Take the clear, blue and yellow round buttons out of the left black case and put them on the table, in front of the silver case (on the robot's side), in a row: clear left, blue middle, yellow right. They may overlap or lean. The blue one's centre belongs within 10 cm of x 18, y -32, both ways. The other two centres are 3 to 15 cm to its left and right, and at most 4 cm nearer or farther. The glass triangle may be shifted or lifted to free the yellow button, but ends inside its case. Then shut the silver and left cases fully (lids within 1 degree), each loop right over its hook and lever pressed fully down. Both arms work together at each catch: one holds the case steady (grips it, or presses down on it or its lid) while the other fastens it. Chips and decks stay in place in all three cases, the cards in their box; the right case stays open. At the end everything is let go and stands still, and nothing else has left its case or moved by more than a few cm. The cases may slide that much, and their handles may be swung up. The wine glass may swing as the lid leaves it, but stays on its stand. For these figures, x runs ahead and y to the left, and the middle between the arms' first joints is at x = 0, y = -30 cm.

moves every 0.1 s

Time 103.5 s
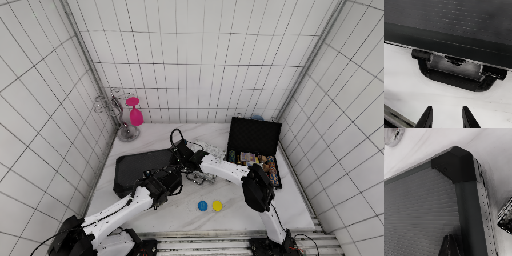C547 R480696366453578542587548508000 L459698319467589531588517545032

R504488499493501490500
R502474501495501494500
R501477501498501496500
R514479503497498496500
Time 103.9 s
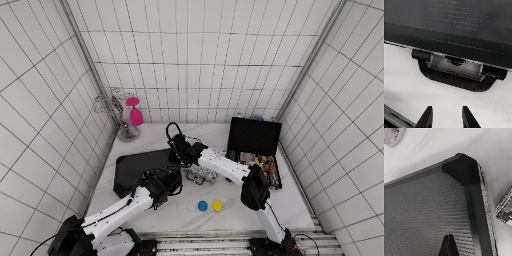C547 R480688366457581539590544507000 L459698319467589531588517545032

R527486504495495494500
R524489503496494495500
R530490508496492497500
R533491508497490499500
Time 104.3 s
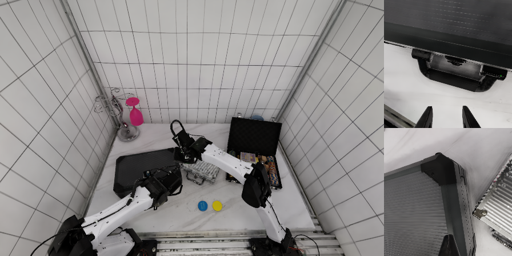C547 R489690368462587532593537508000 L459698319467589531588517545032

R538492506497487499500
R528488503498490500500
R526486504499489501500 L507499503502504500500
R527488504498487501500 L515497505504507499500
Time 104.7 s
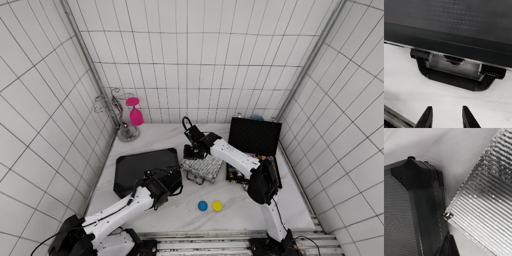C547 R501692371464590525593534513000 L460698319468589532589517543032

R534492502497485500500 L520495508505509499500
R525490501498488501500 L514495508505506500500
R530491503498488500500 L518491512507508500500
R530491503498487500500 L524488515509510499500
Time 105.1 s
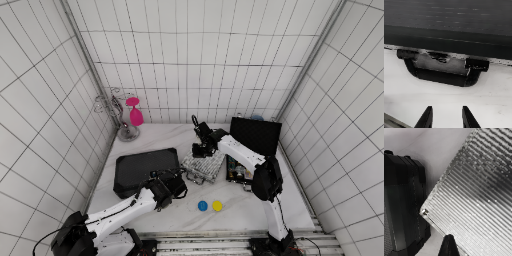C547 R511694374464592518593532519000 L465699319470588536591516537032

R536492502497485500500 L531485518511514498500
R525491499498488501500 L524486516509510498500
R529492501497488500500 L524487517509511498500
R531494501496487500500 L527487518510512499500
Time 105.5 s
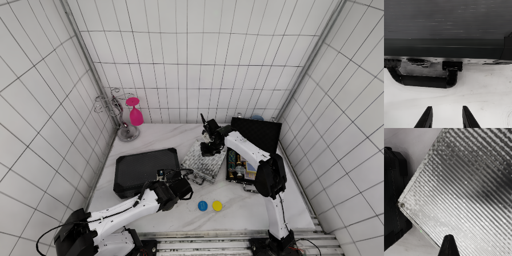C547 R523695376466594510591530528000 L473697322477586545596512526032

R535495502495485499500 L533486519511515499500
R523494502497488501500 L526487517509511499500
R526500504496488500500 L527488520510512498500
R529507502494487498500 L531489522511513498500
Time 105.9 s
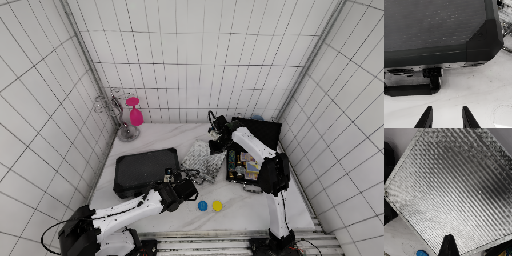C547 R533694379467594505589529536000 L480696325483583553598510515032

R531509503493486498500 L535490523512515498500
R525512501494488499500 L541493527513517497500
R521514500495491500500 L544495530514518497500
R512513498496492501500 L540496529513517497500
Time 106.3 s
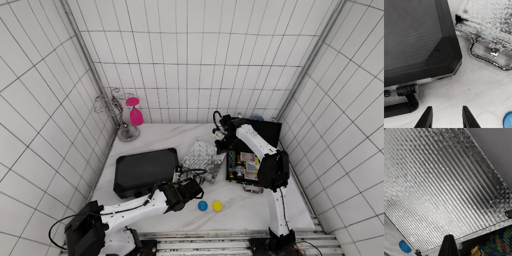C547 R543697381470595499586527543000 L490697331493578562600508501032

R505516497496494501500 L541500529513517498500
R499520495496496501500 L542500530513518497500
R498520496496498502500 L541499529513517497500
R497517499497499502500 L540502530514518496500
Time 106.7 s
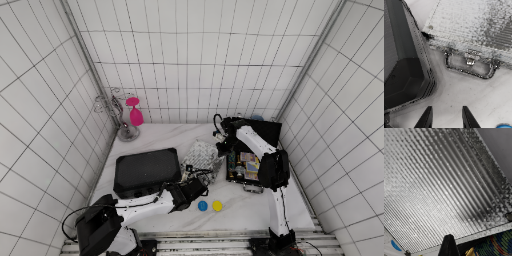C547 R545701380472596496585527545000 L500700338504573568598509485032

R496513502499499503500 L540505531514519495500
R495512502499499503500 L532514531512517495500
R496514501498499503500 L526518530511515495500
R496512501499499503500 L519520528510513494500
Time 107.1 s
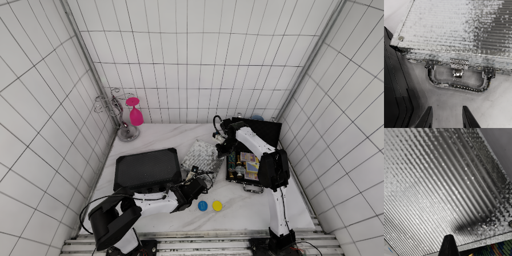C547 R545704380471596496585527546000 L505710344512569572595512472032

R496513501499500503500 L516521526510512493500
R496510501498500503500 L515508521509510492500
R495505502499500503500 L516495516508507492500
R498513496 L518483513508505491500
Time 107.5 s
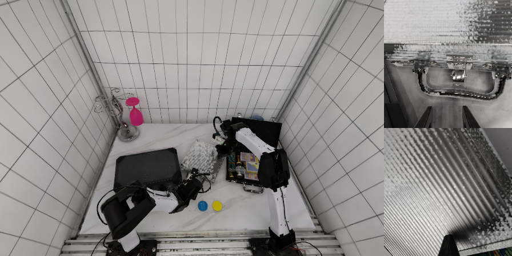C547 R545706380471596496585528546000 L506717348518566573593511466032

R501521492 L515483511507504493500
R502527488 L511487509505503495500
R503532487496500500500 L508489507504502496500
R505536484494499499500 L506491506503502496500
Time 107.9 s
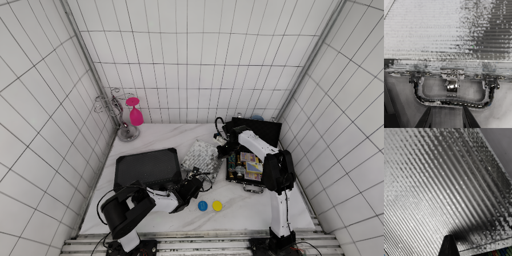C547 R545705379466594503583529547000 L508715349522563575593509464032

R505536484492499497500 L504494505502501497500
R505539482490499496500 L502496503
R506542481489499495500 L501498501
R507544479488499495500
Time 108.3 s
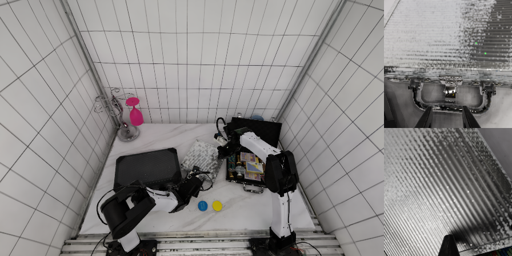C547 R545705379464593506583529548000 L509714350524561575593508464032

R507547478488499495500
R508549477487499494500
R509551475486499493500
R509551475485499493500
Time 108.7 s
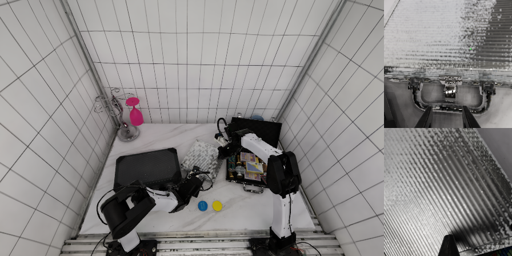C547 R545705379462592508582530549000 L509714350524561575593508464032

R509551475484499492500
R509551475484499492500
R509551475484499492500
R509551475484499491500
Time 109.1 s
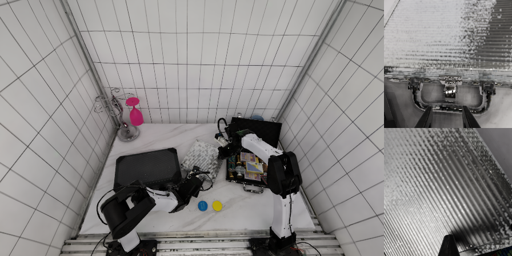C547 R545705379461592509582530549000 L509714350524561575593508464032

R509551475483499491500
R509551475483499491500
R509551475483499491500
R509551475483499491500
R509551475483499491500 L501501502503500499500
R509551475484499491500 L503503505507499497500
R509551475483499491500 L505506508511499495500
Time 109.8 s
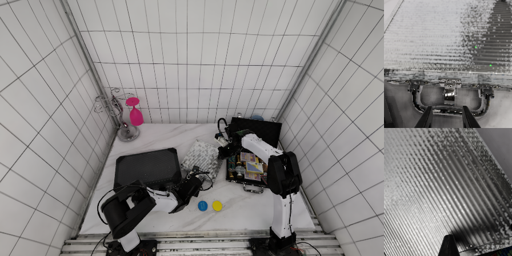C547 R545705379461592509582530549000 L510714351526558577593507464032

R509551475483499491500 L505510509513499494500
R509551475483499491500 L504506508512499495500
R509551475483499491500 L506499509511500495500
R509551475483499491500 L508495510511500495500
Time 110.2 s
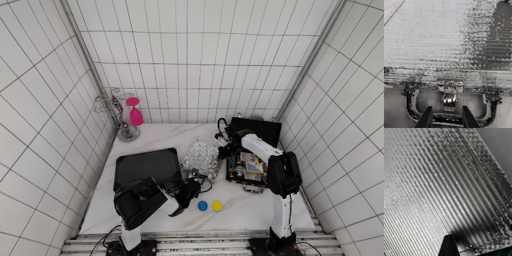C547 R545705379461592509582530549000 L511717353528550582593506465032

R509551475483499491500 L506499509508500497500
R509551475483499491500 L504503508505499499500
R509551475483499491500 L503502509503499500500
R509551475483499491500 L502501508
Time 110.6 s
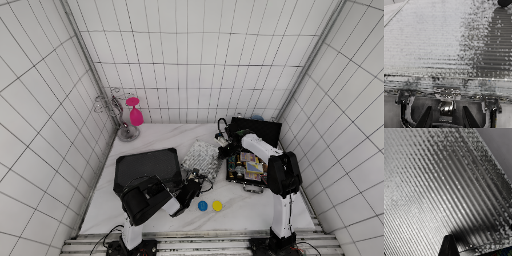C547 R545705379461592509582530549000 L512718355529547584593506465032

R509551475483499491500 L502500507
R509551475483499491500 L502501504
R509551475483499491500 L502502503
R509551475484499491500 L501502502
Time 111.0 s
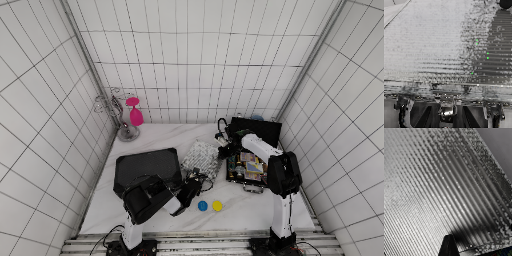C547 R545705379461592509582530549000 L512718356528546584594506465032

R509551475483499491500
R509551475483499491500
R509551475483499491500
R509551475483499491500
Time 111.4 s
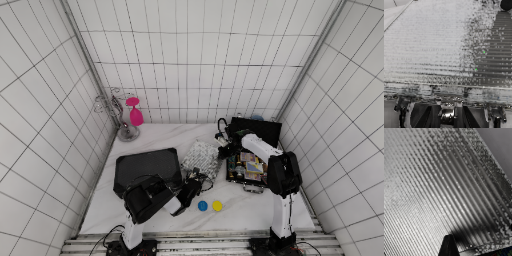C547 R545705379461592509582530549000 L512718356528545585594506466032

R509551475483499491500
R509551475483499491500
R509551475483499491500 L500500499500500500495
R509551475483499491500 L500500499500500500495
R509551475483499491500 L500500499500500500495
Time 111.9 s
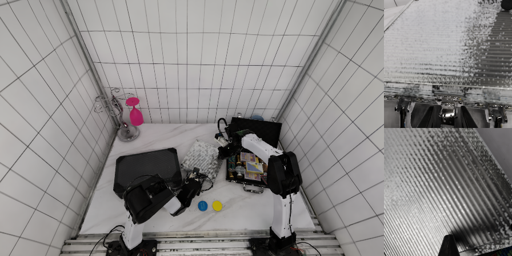C547 R545705379461592509582530549000 L512718356528545585594506466028

R509551475483499491500 L501500499500500500495
R509551475483499491500 L500500500500500500495
R509551475483499491500 L500500500500500500495
R509551475483499491500 L500500500500500500495
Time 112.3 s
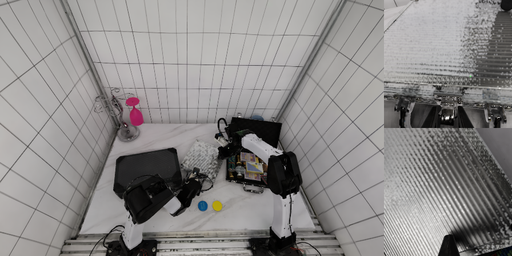C547 R545705379461592509582530549000 L512718356528545585594506466022

R509551475483499491500 L500501500500500500495
R509551475483499491500 L500501500499500500495
R509551475483499491500 L500501500499500500495
R509551475483499491500 L500501500499500500495
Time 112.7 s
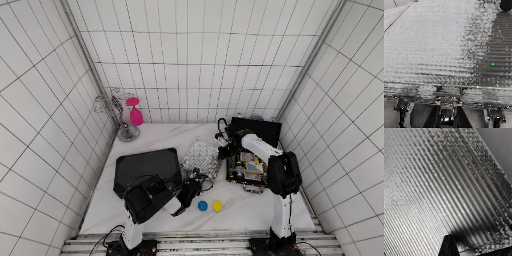C547 R545705379461592509582530549000 L512718356528545585594506466020

R509551475483499491500 L500501500499500500508
R509551475483499491500
R509551475483499491500
R509551475483499491500
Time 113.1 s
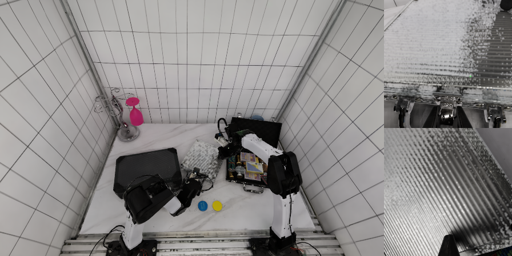C547 R545705379461592509582530549000 L512718356528545585594506466020

R509551475483499491500
R509551475483499491500
R509551475483499491500
R509551475483499491500
R509551475483499491500 L499496499495500502500
R509551475483499491500 L499492499491500505500
R509551475483499491500 L498493498484501508500
